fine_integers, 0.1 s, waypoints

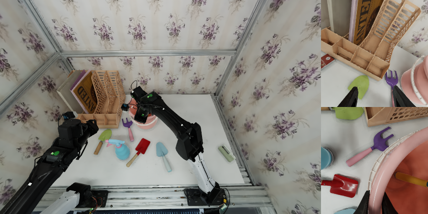R 378 59 166, 18 38 -91, 97 -21 11, 15. L 305 299 228, 87 15 -48, 35 -86 36, 50. Camera -61 -65 795, 65 -1 -76, -1 -100 0
37769,5919,16620,-22412,-18427,-5853,1547,30504,29926,22830,24788,7691,15332,5000

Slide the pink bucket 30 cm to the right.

37779,5437,18765,-22402,-18444,-5899,0,30469,29995,22772,24741,7686,15223,5024
